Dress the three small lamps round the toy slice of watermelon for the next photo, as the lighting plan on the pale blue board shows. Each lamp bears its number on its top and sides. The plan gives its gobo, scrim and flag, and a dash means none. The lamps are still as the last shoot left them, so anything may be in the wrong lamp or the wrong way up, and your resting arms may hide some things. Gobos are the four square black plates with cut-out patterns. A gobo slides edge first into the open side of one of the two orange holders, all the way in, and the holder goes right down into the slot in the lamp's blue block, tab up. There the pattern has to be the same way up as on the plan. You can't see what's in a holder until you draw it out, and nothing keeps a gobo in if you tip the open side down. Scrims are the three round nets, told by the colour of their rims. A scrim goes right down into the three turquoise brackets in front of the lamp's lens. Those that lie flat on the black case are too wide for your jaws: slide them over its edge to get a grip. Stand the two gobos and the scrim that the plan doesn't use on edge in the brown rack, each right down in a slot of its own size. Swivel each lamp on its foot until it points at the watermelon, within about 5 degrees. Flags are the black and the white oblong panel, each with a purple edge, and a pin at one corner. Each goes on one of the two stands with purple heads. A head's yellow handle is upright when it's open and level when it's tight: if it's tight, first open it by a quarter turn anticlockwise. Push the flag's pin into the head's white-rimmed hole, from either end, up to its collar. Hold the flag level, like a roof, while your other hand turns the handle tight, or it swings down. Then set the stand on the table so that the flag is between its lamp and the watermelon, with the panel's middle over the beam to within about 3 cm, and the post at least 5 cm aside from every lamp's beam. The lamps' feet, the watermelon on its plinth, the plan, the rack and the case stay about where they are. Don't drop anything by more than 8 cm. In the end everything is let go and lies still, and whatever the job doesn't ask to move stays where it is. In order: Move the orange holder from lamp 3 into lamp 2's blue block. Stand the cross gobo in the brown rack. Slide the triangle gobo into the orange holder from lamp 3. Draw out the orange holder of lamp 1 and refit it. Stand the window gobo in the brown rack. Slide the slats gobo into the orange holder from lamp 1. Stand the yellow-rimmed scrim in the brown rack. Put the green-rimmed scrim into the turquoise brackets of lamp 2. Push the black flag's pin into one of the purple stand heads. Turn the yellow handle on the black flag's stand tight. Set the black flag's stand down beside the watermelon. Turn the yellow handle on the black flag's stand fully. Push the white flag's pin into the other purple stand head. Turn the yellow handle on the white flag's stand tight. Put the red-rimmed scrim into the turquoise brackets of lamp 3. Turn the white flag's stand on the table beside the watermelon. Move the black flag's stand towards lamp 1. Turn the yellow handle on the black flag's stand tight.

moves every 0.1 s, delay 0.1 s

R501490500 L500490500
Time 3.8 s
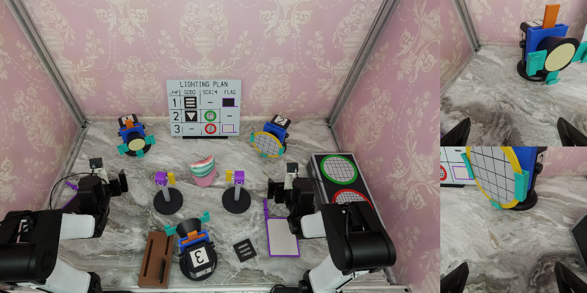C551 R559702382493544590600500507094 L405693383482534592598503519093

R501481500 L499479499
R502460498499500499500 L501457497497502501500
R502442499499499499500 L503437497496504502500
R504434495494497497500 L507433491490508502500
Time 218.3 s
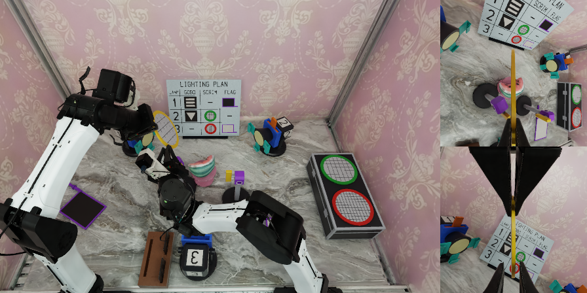C551 R461651377483485597586450508016 L456640387537577552586451512003

R515510464 L500494492501504500498
R529502465498506500500 L500494492501504500498
R540494468497508501500 L500495492501503500498
R545491477497510501500 L500495493
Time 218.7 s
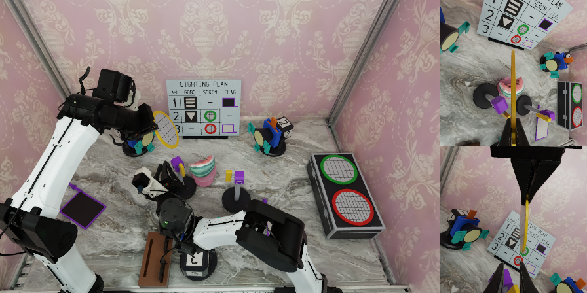C551 R462656364480487597584447511016 L456640387537577552587451510003

R550490493496512501500 L500495493
R552494506494513498500 L499497496
R555498514492514496500 L500500498
R545503514493511496500
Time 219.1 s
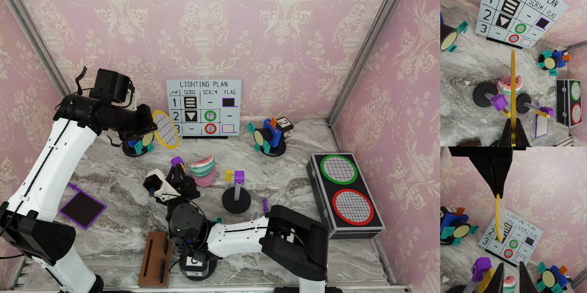C551 R473649360486489598586449506016 L456639385538577552587451508003

R545507518493511496500 L503500494498500500498
R545512520492511494500 L505499488497500501498
R550511522491512494500 L508497483496500501498
R554506524491512496510 L511495474496500502498
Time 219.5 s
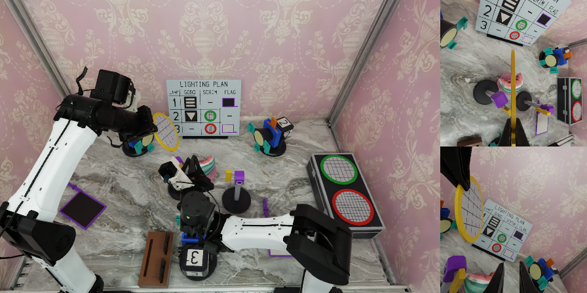C551 R484646365495493600585448501016 L457639383539578549587452508003

R553506523491511497510 L511492467495499503498
R552510522490510497505 L510491463495498504498
R536515515491506496500 L504493474496497503498
R536515514491506497507 L501497473496496504498
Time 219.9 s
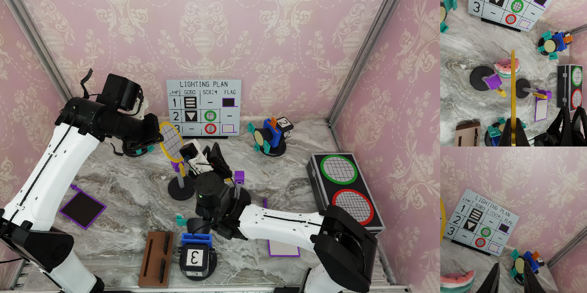C551 R498642373505498600585448495026 L463638373539581543588454506003

R539514516491506498507 L501501470495496506498
R547511519491508500500 L502503462494496507498
R554508520491510502508 L502506457493497508498
R552507518491509503508 L497511457492496509498
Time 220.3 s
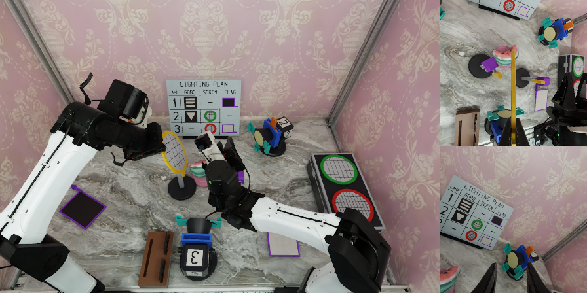C551 R508643378509505599585447495034 L466636362538584539590457506003

R550507517490509504500 L494514459492495511498
R550506516490509505507 L491517460492495512498
R550506514490509506507 L489519460493495512498
R551508513491508507500 L486520461494495513498
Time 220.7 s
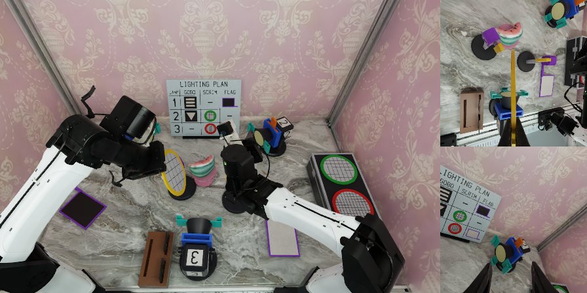C551 R522643385517513598586449492044 L467638347533589533593463506003

R551510511491509508507 L483522462496495513498
R551511509491509509507 L482523465497496513498
R550509508491509510500 L480525467498495514498
R551510506491509511507 L479527471499496514498
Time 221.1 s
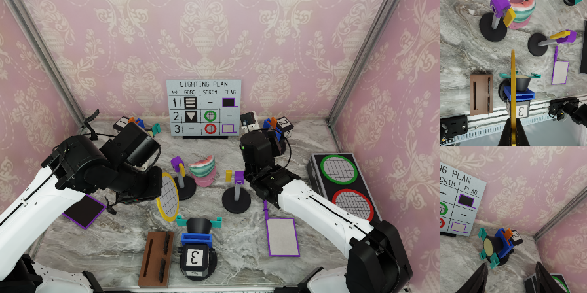C551 R537645390524523594588454489052 L465644332526593528596472504003

R551511505491509511507 L478530474500496515498
R550513503491510512500 L476532476501496515498
R535510500493507509500 L481523487502495512498
R534511499494507510508 L481524491503495511498
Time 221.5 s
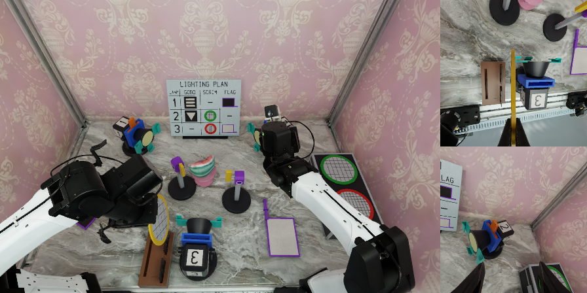C551 R552647393529533590591461485058 L461652321517595525598482501003

R538513499493508511508 L480528492504495511498
R546515500493510512500 L478536487505497512498
R538510499495509509500 L484524494505496509498
R535515498494509510507 L486524498506496508498
